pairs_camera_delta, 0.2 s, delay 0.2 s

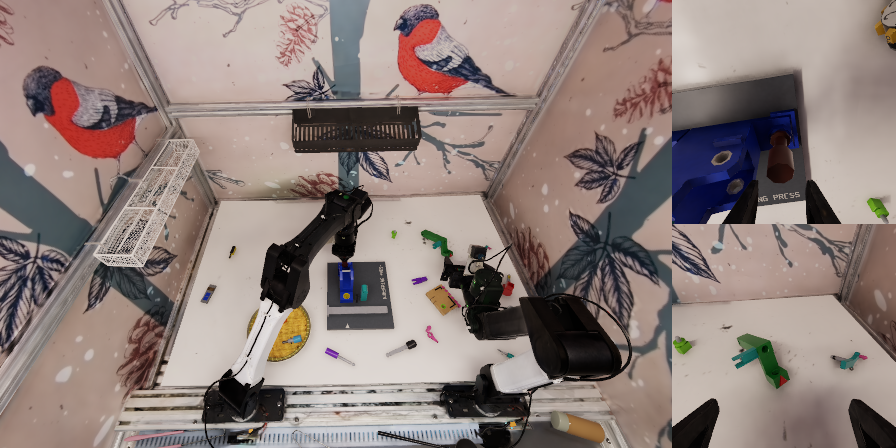R 393 117 906, 12 -55 83, 99 8 -9, 89. L 28 97 937, 3 61 79, 14 -79 60, 32. Camera 883, -1 -64 -77

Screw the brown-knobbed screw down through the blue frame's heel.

R: position x=+0 y=+0 z=+0 rotation rx=+0.1 ry=+0.0 rz=+0.1 | L: position x=+0 y=+9 z=+10 rotation rx=-1.4 ry=-0.6 rz=+1.2 grip=-1
